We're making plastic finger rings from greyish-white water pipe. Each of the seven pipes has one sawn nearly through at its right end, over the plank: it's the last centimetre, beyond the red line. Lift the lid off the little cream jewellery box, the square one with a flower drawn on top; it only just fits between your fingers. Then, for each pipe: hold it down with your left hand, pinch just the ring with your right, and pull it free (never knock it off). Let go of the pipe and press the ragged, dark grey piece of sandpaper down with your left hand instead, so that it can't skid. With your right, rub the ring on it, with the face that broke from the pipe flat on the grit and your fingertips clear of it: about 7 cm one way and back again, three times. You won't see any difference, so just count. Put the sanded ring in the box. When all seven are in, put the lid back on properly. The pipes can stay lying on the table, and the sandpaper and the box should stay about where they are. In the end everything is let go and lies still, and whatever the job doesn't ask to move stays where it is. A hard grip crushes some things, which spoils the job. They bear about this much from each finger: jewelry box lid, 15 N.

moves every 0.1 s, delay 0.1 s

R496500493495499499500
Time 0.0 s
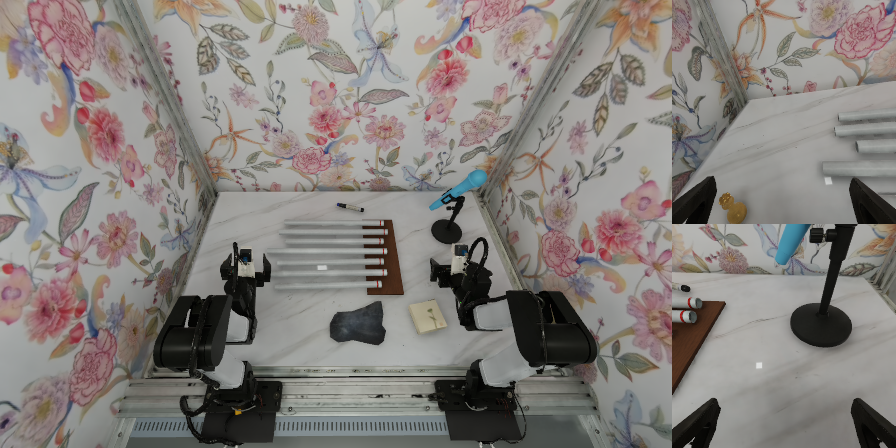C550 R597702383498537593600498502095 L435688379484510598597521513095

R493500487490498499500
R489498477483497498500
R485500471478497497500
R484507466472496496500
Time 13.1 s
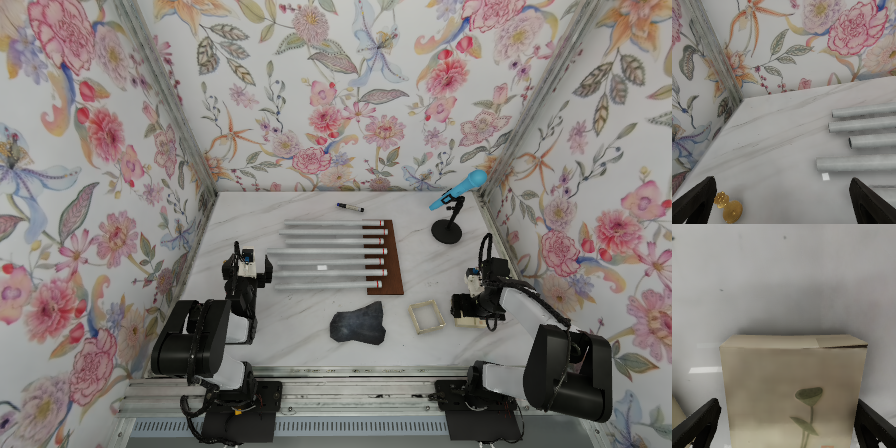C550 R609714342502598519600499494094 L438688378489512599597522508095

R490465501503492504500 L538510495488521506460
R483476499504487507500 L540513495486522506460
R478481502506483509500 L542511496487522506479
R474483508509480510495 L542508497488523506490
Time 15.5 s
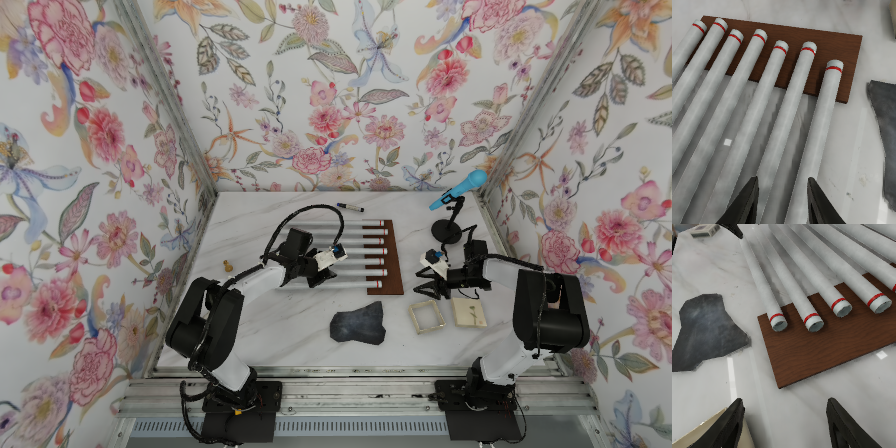C550 R567704364418554517530517594058 L505698371565571529529512405036

R470496509515477515495 L531505483487521504500
R471500504512480514495 L526508483488519503500
R474502501509484512495 L520510484490515503500
R479501498505488510495 L513509485491512502500
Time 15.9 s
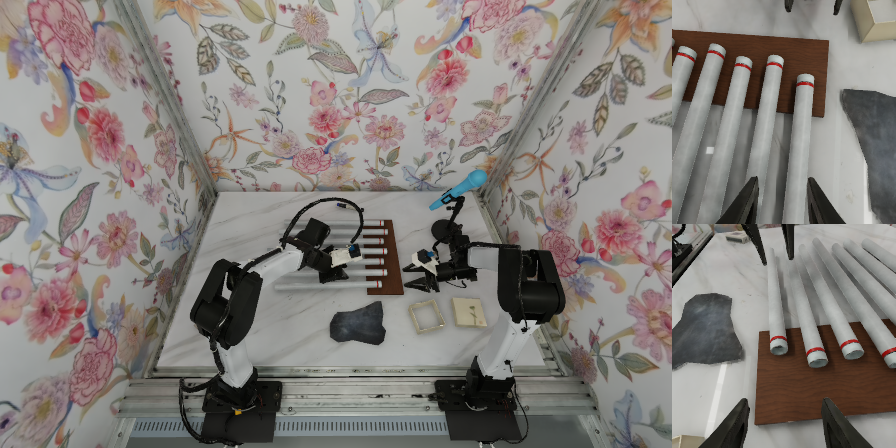C550 R559706369410543505507504600051 L514700370565575510511504401036

R483501497502493507495 L508508487494508500500
R487500498500496506495 L505506491496506499500
R488501497499498504495 L504505493497504498500
R489504496498499504495 L504507493497504498500
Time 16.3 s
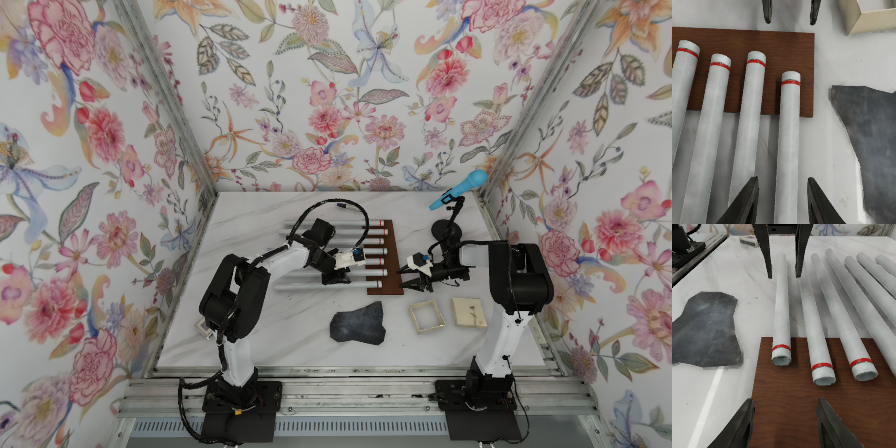C550 R555708369408540501500499600045 L516702368563577504505501400036

R489506495497499503495 L504509493497503498500
R489507495495499503495 L504510494497503498500
R490506496495499503495 L504511494497503498500
R491505496495499503495 L504509494497503498500
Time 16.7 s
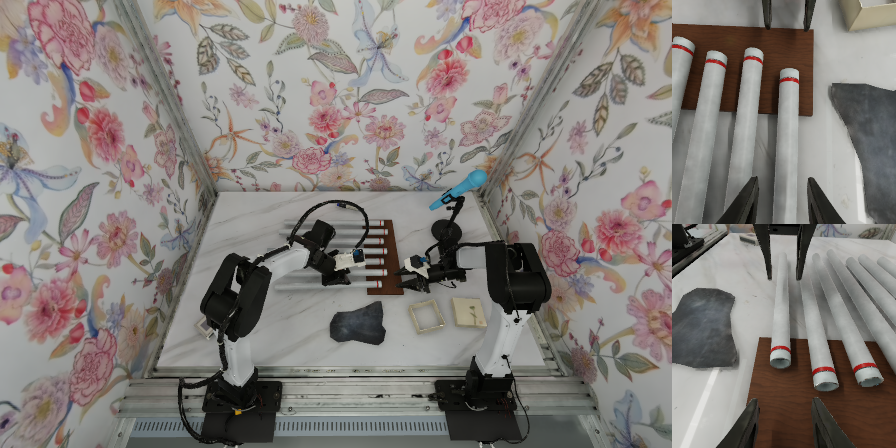C550 R553710369408539501499496600037 L516704368563577503505500400036

R493502495495500503500 L504506494497503498500
R494500495494500503500 L504504494497503498500
R494499494494499503500 L504503494497503498500
R494498494494499503500 L504503494498503498500
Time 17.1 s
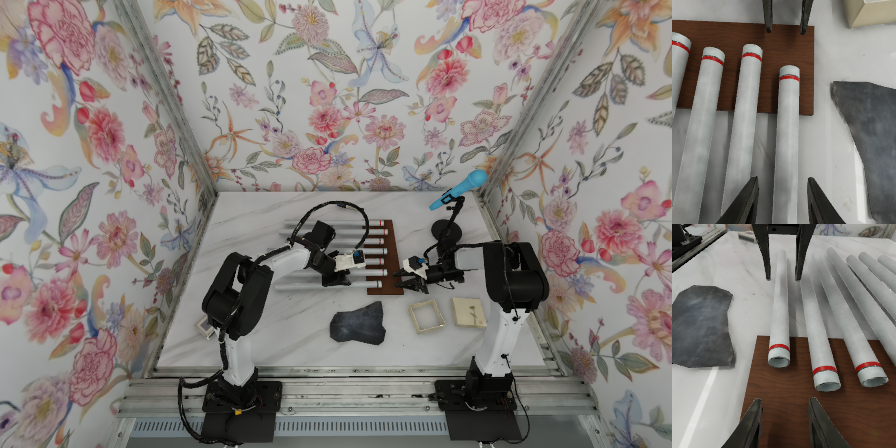C550 R553712369408539501500496600033 L516705368563577503505500400036

R494498494494499503500 L504503494498503498500
R495498495495499503500 L503502495498502499500
R497499496496500502500 L502502495
R499499498 L501501497
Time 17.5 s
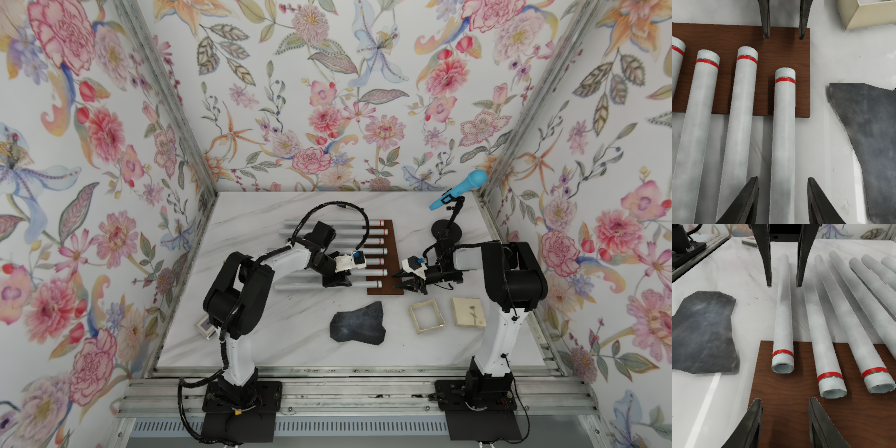C550 R551712368407537500499498600033 L517706367564577501503499400036

L500501498
hold
L499501499
hold
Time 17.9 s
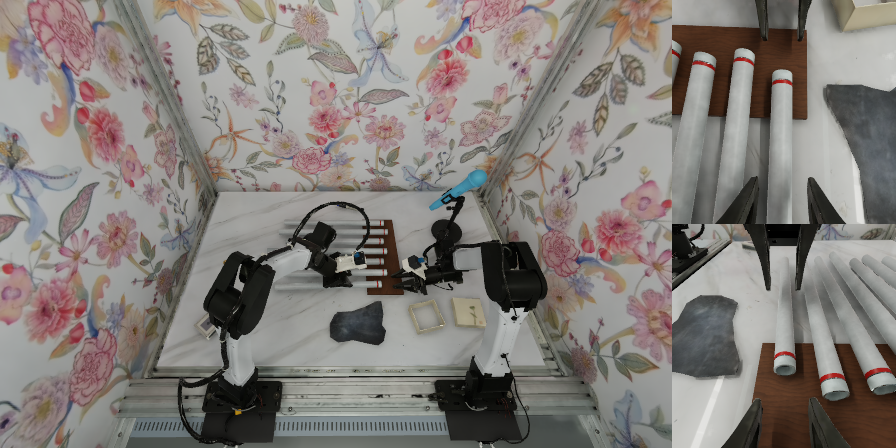C550 R551711368407536499499501600033 L517706366565576500502498400036

hold
hold
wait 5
R497502500 L499505502
R494504500 L499510503
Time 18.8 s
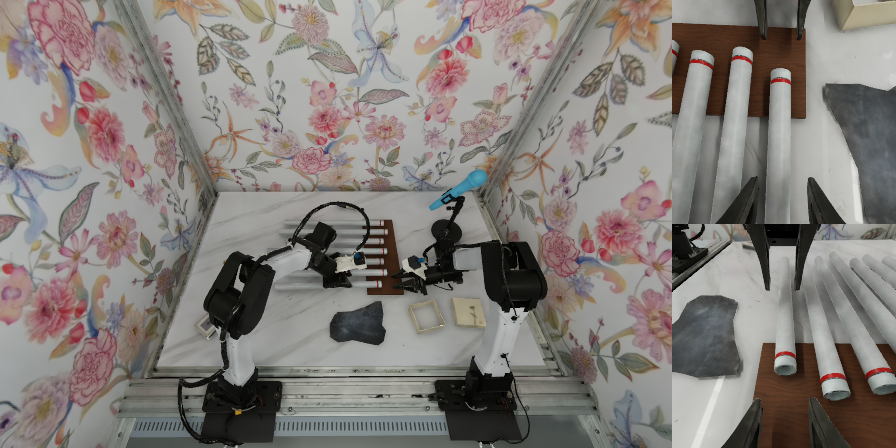C550 R551711368407536499499501600033 L517706366564576500502498400036

R490506501 L499515504
R488506503 L499518504
R492505505 L500511506
R492504506 L501508507503501498500
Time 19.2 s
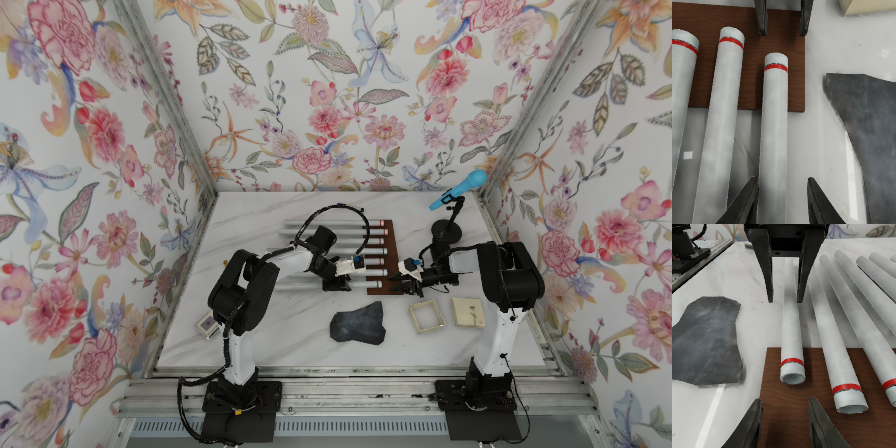C550 R548713366407536497498502600033 L516711365563577497502495400036

R493503507 L502507507503501498500
R493503505 L502507506503501498500
R493502505 L502503505503500498500
R493502506 L502499505503500498500
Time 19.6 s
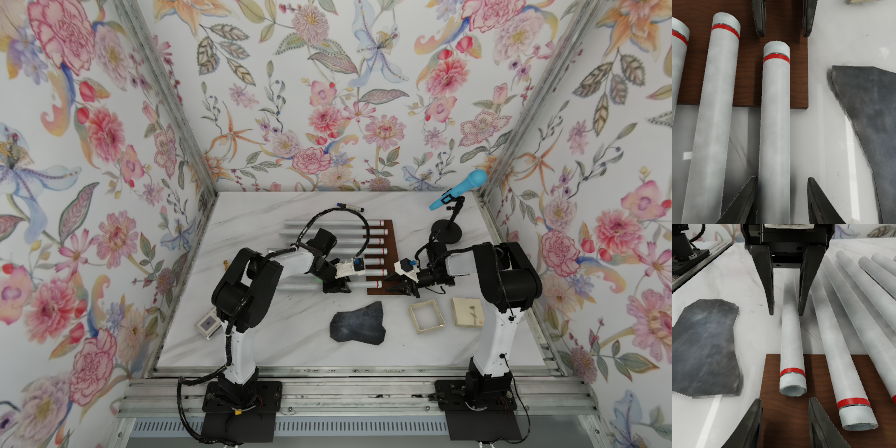C550 R545714366406535497498503600033 L516715365563578497502495400036

R493502506 L502497506503500498500
R493502506 L501496506503500498500
R493502507503501498500 L501496505503500498500
R495502507503501498500 L501497504502500498500
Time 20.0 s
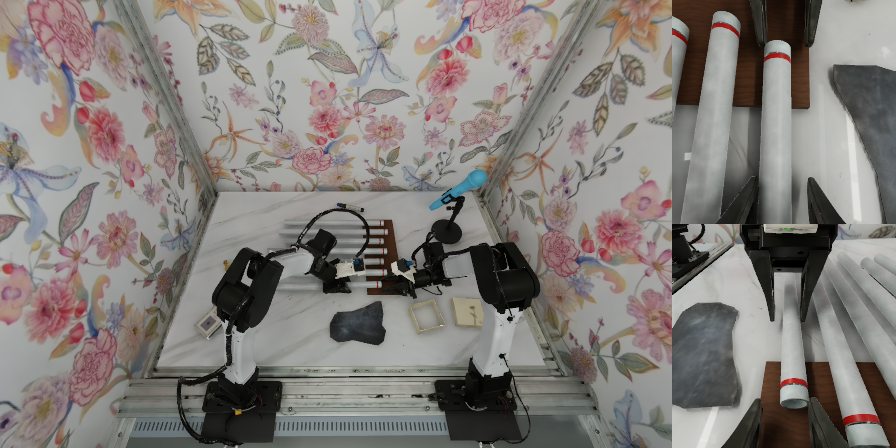C550 R543714366406535497498503600033 L517715366563577498502496400036

R498502507503501498500 L501497503
R500502507503501498500 L500498502
R501502507503501498500 L500498501
R502502507503501498500
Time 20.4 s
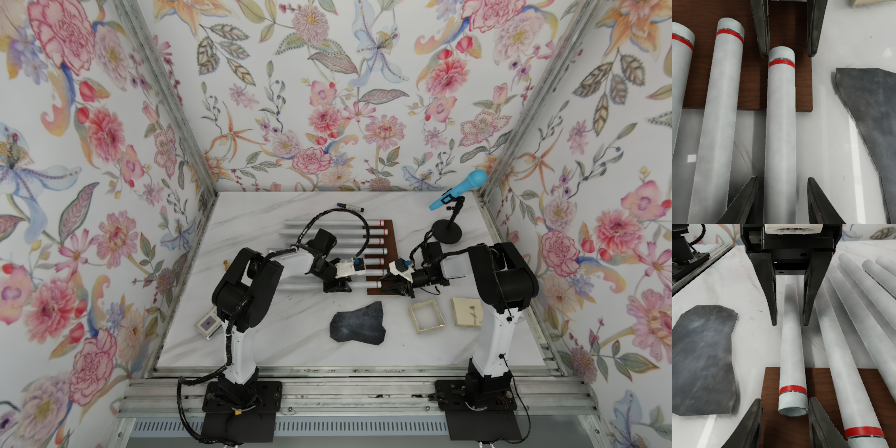C550 R541714366406534496497503600033 L517714366564577499501497400036

R502502507503501498500
R501502507503501498500
R501502506502501498500
R501501505
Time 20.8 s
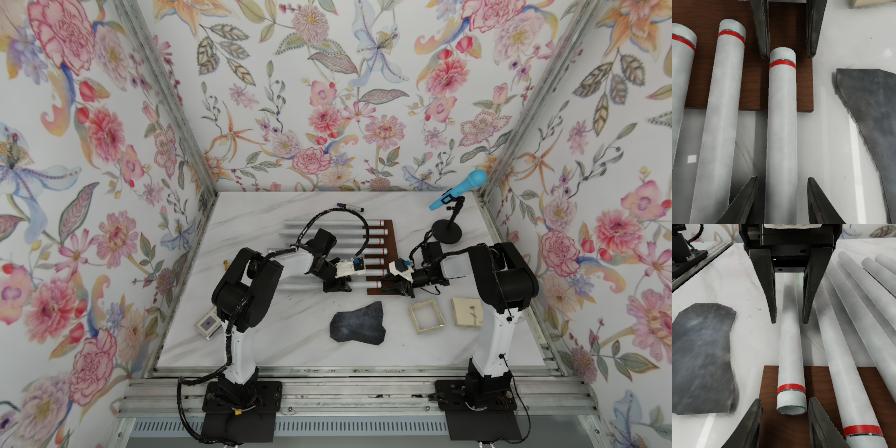C550 R541714366407535497498503600033 L517714366565576499501497400036

R501500504
hold
hold
hold
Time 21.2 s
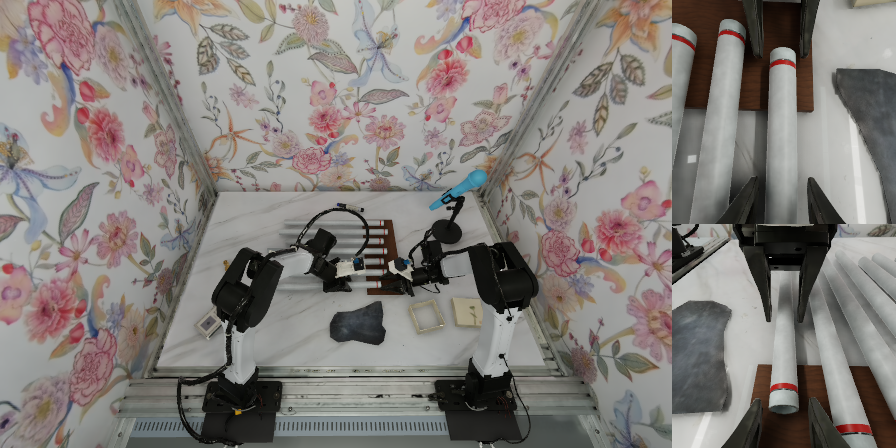C550 R541714368407537498498501600033 L517714367565576499501497400036

hold
R500500499 L499500500500500500465
R499500498 L500500500500500500465
R499500499500500500467 L500500500500500500480
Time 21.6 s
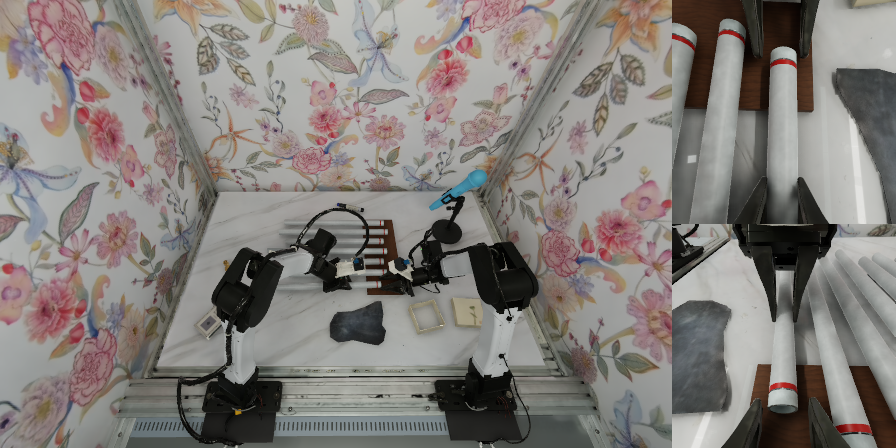C550 R541714368407537498498501600033 L517714366565576499501497400021

R500500499500500500467 L500500500500500500480
R500500499500500500480 L500500499500500500480
R500500499500500500480
R500500499500500500480
R504500500
R507500500
R510499499
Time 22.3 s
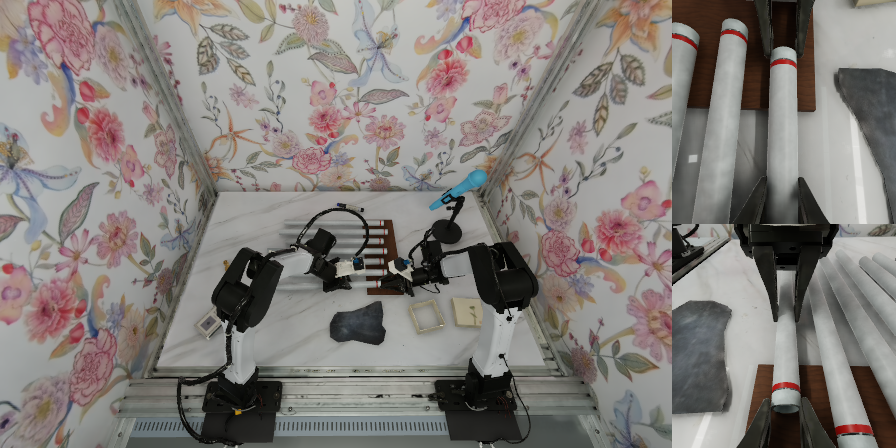C550 R541714368407537498498501600020 L517714367565576499502498400022

R514499499
R519499500
R522498501
R524492501499502498490 L497501500
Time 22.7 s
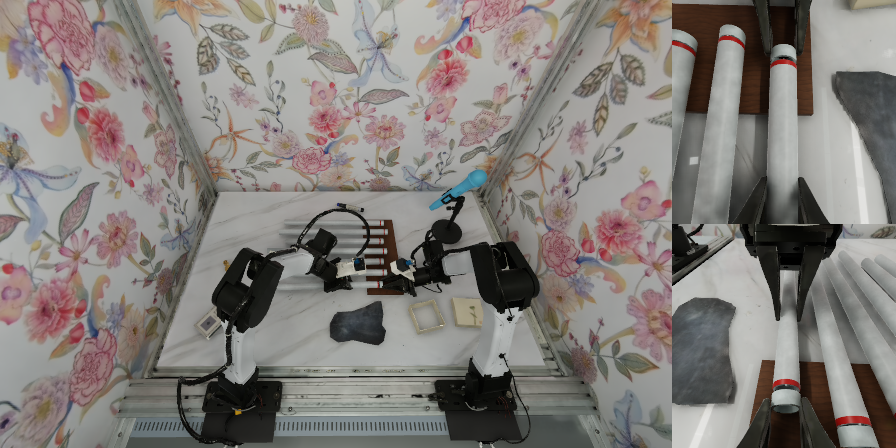C550 R544714367407537497497500600020 L518714367565576499501498400022

R521486497499501496490 L497501500
R517479490498500493490 L498500500499500501514
R517471488499500490490 L500499500500500500511
R518468485500500488490 L500493501500500500509
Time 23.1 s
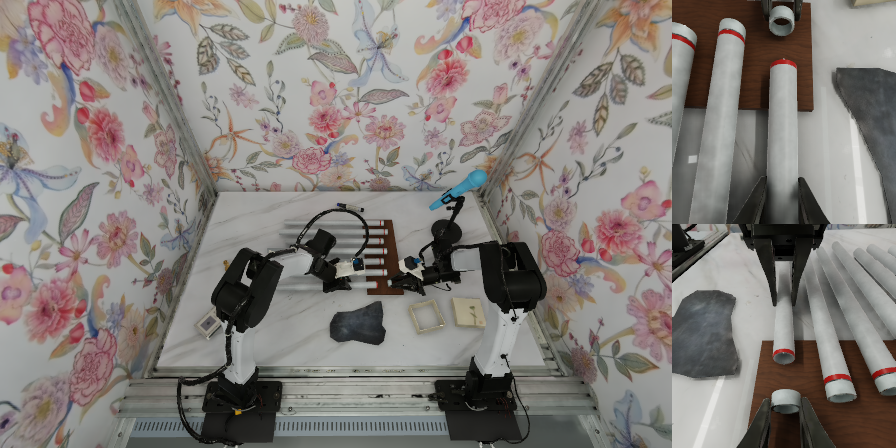C550 R551712367409541499500502600020 L517715366565576499502497400027

R519471482499500487490 L502486502
R519479478497501485490 L502474503
R519484475496501484490 L503463505
R517487475496502483490 L505458508503500499500
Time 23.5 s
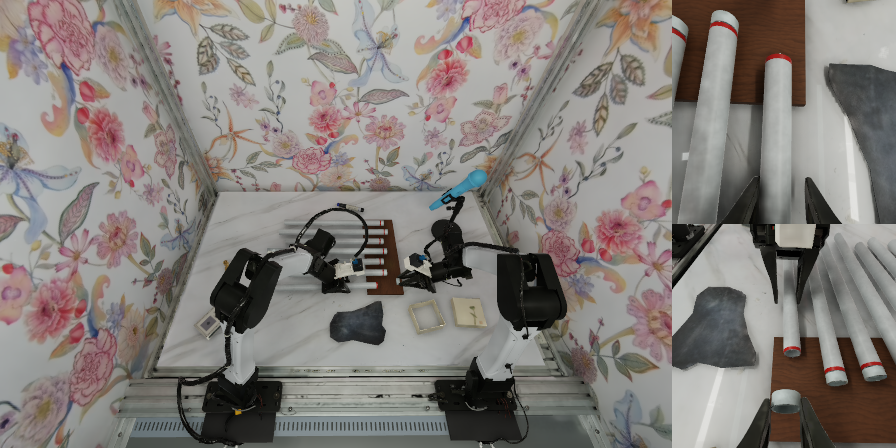C550 R555704365414550500500500600020 L516714365564577497502495400032

R515490474495502482490 L504460507503500499500
R511494476494503481490 L501467502502496499500
R507497477493503480490 L497471497502492499500
R500499482492503479490 L495472494503486499500
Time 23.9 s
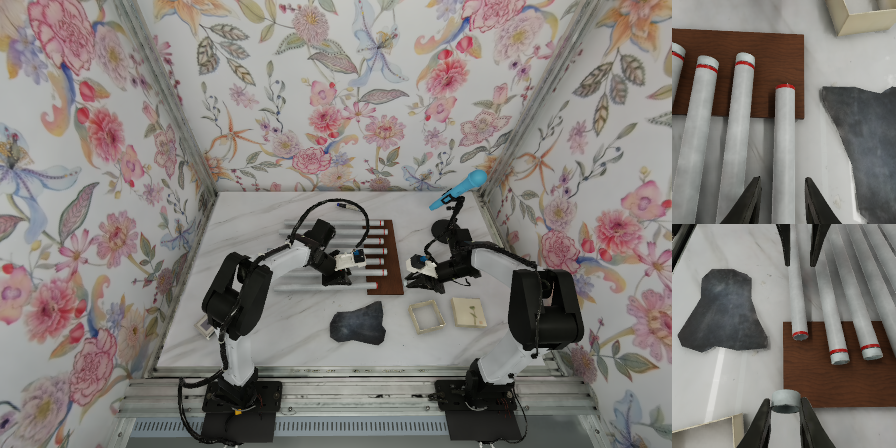C550 R560699360425566503503498600020 L516702366565576500503497400032

R496500486493504478490 L493474492503481499500
R491499494494505477490 L494477493504476498505
R488496502496506476490 L498478494505474498505
R483495509497507475490 L500479494506471497500
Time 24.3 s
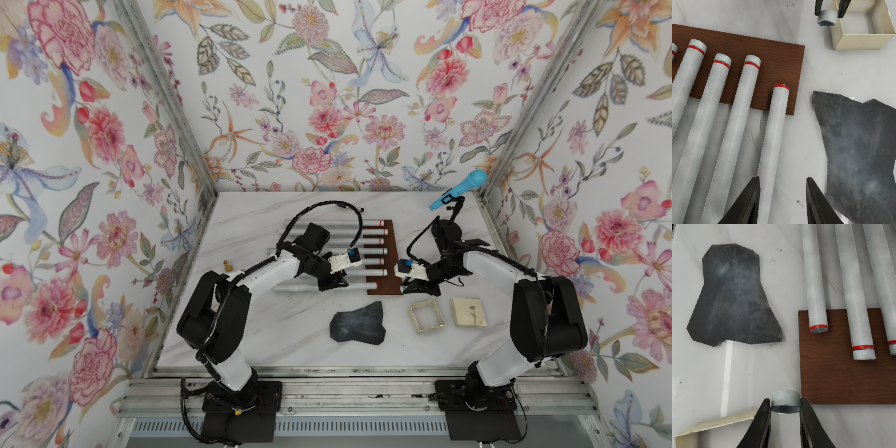C550 R556700356440580499502503600020 L513695360565576511519497402035

R481497511497508475490 L501478495507470497500
R480503511496509474490 L502480494508468496500
R481506509495509474490 L503482494508467496500
R482504507496509474490 L505486493508465495500
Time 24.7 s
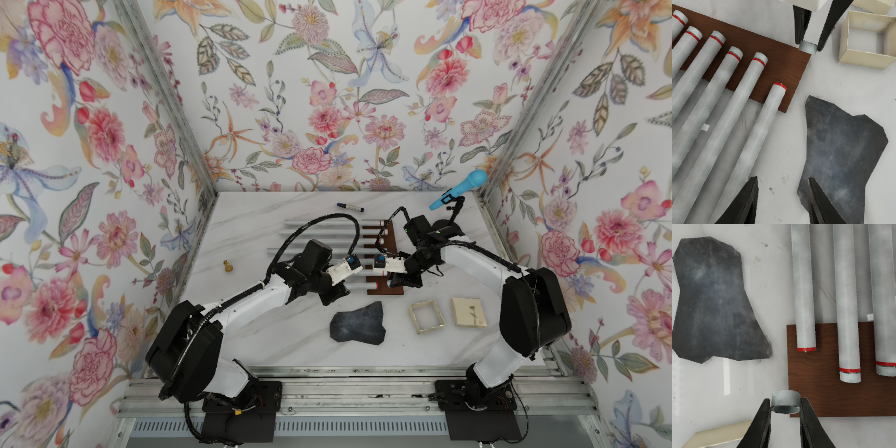C550 R547698360457590500504502600020 L512691353561575526538500408036

R483502505497509474490 L505489493508464495500
R486501500497508475490 L506492493508463494500
R488501496497508475490 L507493493509462494500
R492502490497508476490 L508496493510461493500
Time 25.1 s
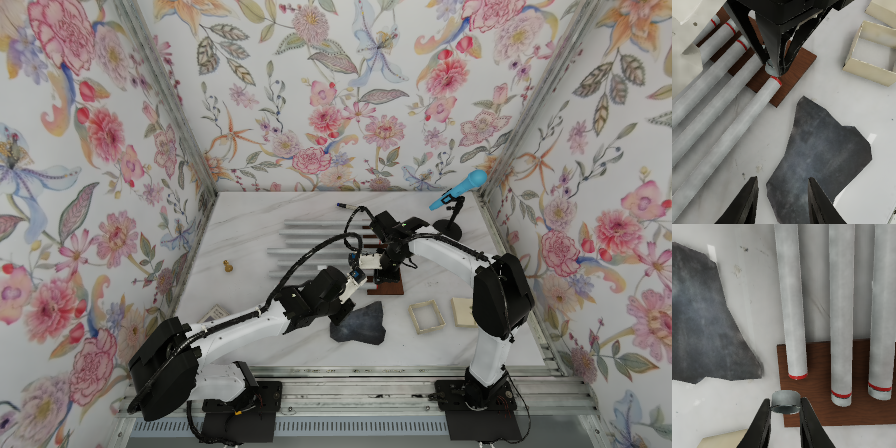C550 R536699363481598499509502600020 L515691342551574544562504422036

R495503486497507476490 L509497493510460493500
R498504482497506477490 L510503494510460493500
R499505480497506478490 L511505494510459493500
R501507478498506479490 L514501493511460492500
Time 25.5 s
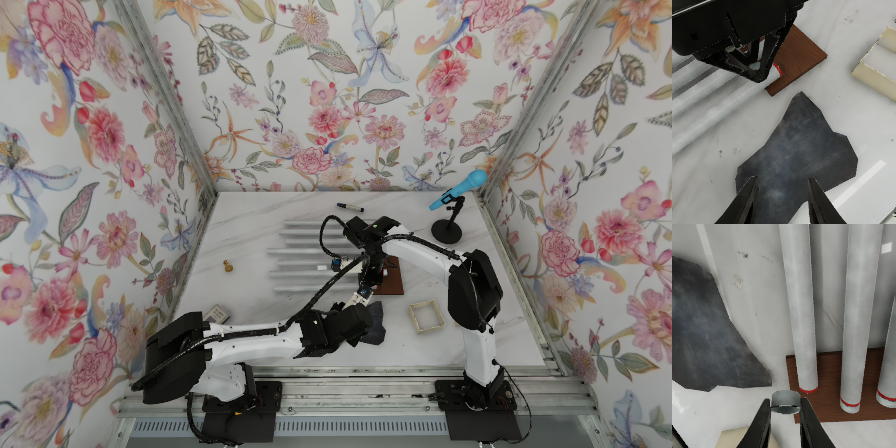C550 R529701360501600498513502599020 L519695333536571560581507442036

R502508476498505480490 L517499492512461491500
R502510475498505481490 L515502492513461491500
R502510476499505482490 L512506491513462493500
R503511478499504483490 L509509492512466494500
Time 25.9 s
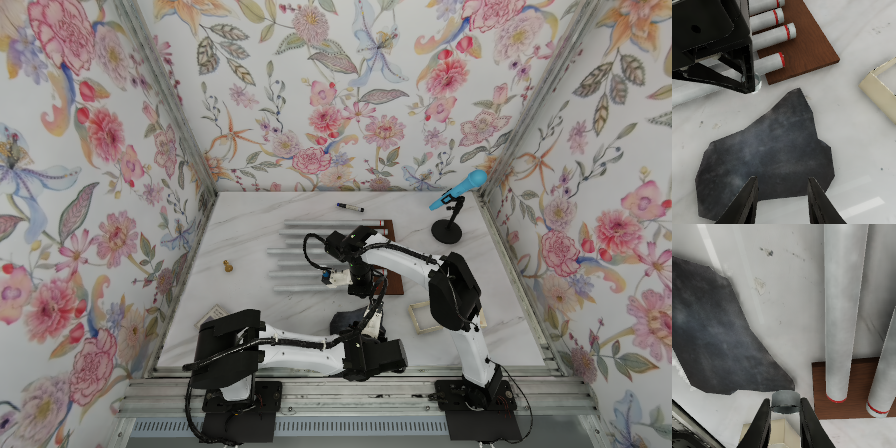C550 R526705353517598496516502599020 L527700327518568572595506471036

R504510480499504485490 L505508494512471495500
R506506486500503488490 L500503499511478496500
R507504488500503491490 L498503502511483498500
R507503490500502492490 L499503503510488499500
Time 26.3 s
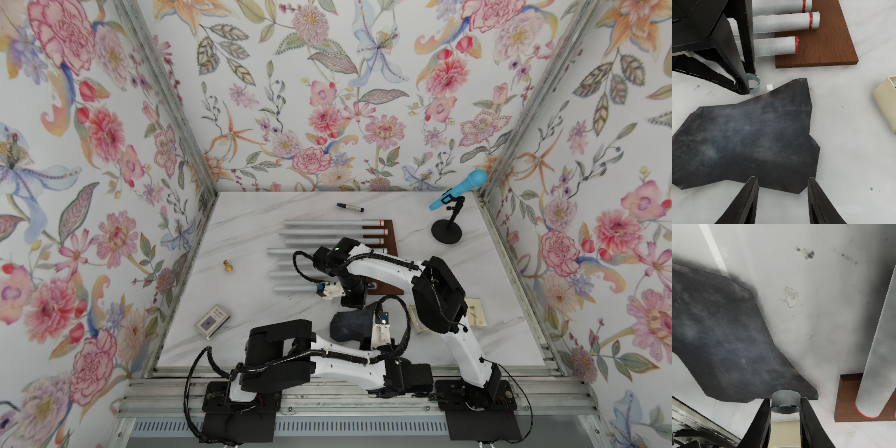C550 R525710347527596494518501598020 L531706323501565576600502497036

R507504490500502492490 L502504502510491500500
R508505490499501492490 L502504502509494501500
R509506492499501493490 L502502504509496502500
R509506494499500494490 L501501506509498502500
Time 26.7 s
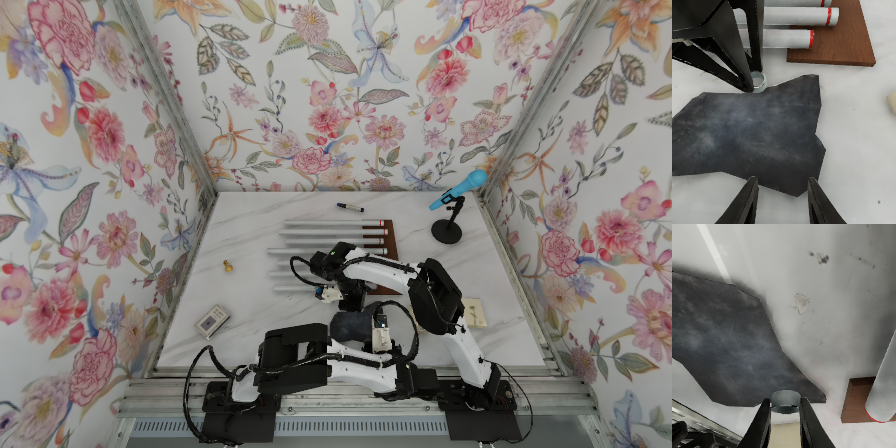C550 R524711346529595494520500598020 L531709322495564577600500507036

R510508495499500494490 L501501508509500502500
R509510496499500495490 L501502509508500502500
R508510496499500495490 L501502509508501502500
R507507497500500496490 L500502508508501503500
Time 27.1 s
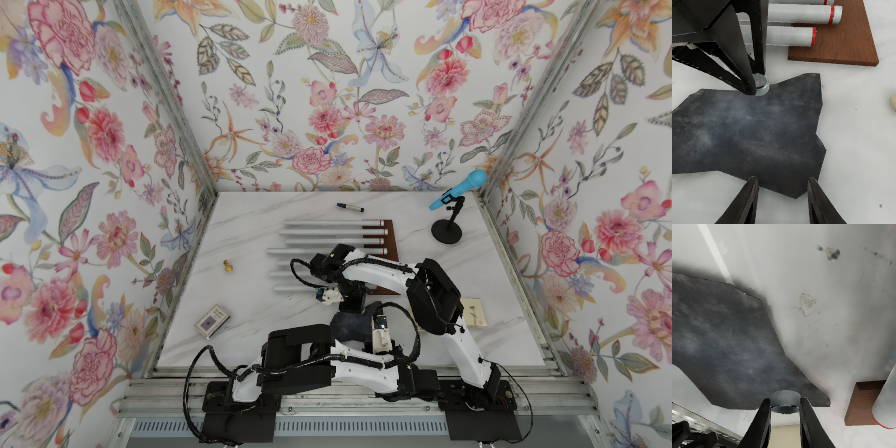C550 R524713345531595494520500598020 L532710323494563577600499508036

R507504497500500496490 L499502508508501504500
R507502497500500496490 L499501507508501504500
R507501497500499496490 L498501507508501504500
R507501497500499496490 L498500507508501504500
